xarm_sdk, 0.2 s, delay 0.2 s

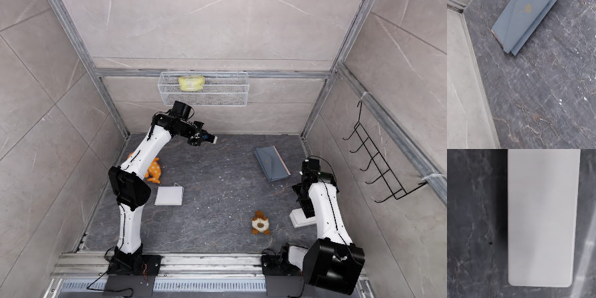R 200 -391 147, 10 -26 -96, -98 -20 -5, 88. L 449 13 275, 24 -73 -64, -71 31 -63, 0. Camera -141 -40 894, 65 -1 -76, 0 -100 1
right.set_servo_cartesian([200.4, -391.4, 147.0, -177.3, -16.1, -79.2])
right.set_gripper_position(824)
left.set_servo_cartesian([449.2, 12.8, 275.4, -135.1, -26.3, -137.6])
left.set_gripper_position(0)

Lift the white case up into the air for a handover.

right.set_servo_cartesian([183.5, -395.4, 151.9, -180.9, -17.7, -78.6])
right.set_gripper_position(833)
